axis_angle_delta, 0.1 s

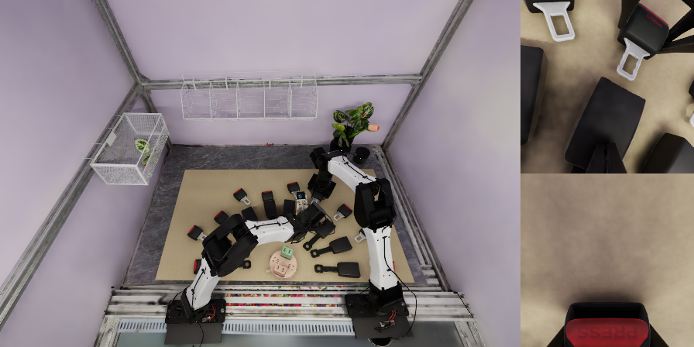R 436 -184 27, 1 1 -100, -55 -84 -2, 51. L 315 -114 43, 58 -34 -75, -14 -94 31, 0. Camera -111 69 912, 61 0 -79, -3 -100 -2

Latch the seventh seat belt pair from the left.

right position: -0.6 0.1 -0.3; rotation: -0.21 0.82 0.54 0.9; gripper: 3.4
left position: -1.2 1.6 -2.2; rotation: 0.77 0.63 -0.07 2.8
